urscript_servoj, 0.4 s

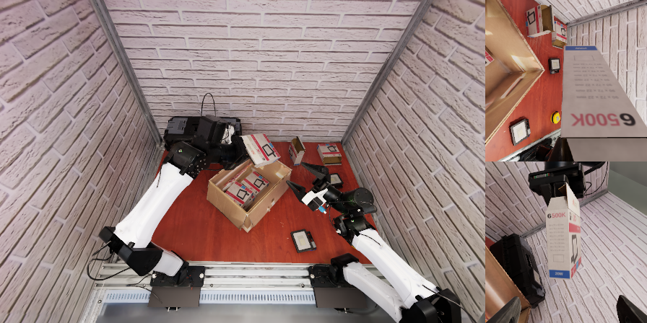R joints 18 48 28 39 -41 -52, 242 -117 368, 49 83 25, 25 -41 88, 80. L joints -32 84 103 -52 23 -61, 299 37 403, 44 -74 -50, 2 -55 83, 3. Camera -128 71 893, 63 -1 -78, 0 -100 2
servoj([0.3071, 0.8306, 0.4961, 0.6759, -0.7198, -0.9139]) # right
rq_move(34) # right
servoj([-0.5670, 1.4615, 1.7996, -0.9154, 0.3943, -1.0570]) # left
rq_move(248) # left

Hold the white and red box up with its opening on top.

servoj([0.3114, 0.8294, 0.4972, 0.6671, -0.7099, -0.9169]) # right
rq_move(37) # right
servoj([-0.6276, 1.4898, 1.7920, -0.9055, 0.5040, -1.3375]) # left
rq_move(252) # left
